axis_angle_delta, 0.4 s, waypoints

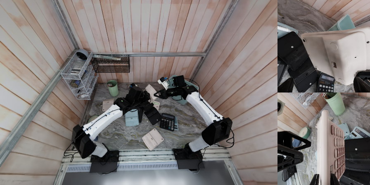R 347 -76 292, 24 83 -50, 68 -51 -52, 15. L 334 15 282, 66 -49 -57, -1 -77 64, 86. Camera -120 66 893, 63 -2 -78, -3 -100 0

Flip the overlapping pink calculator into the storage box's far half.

right position: 8.0 -11.7 0.4; rotation: -0.79 -0.57 -0.21 27.6; gripper: 0.0
left position: -3.8 3.4 -6.7; rotation: 0.82 -0.24 -0.52 40.9; gripper: 8.7
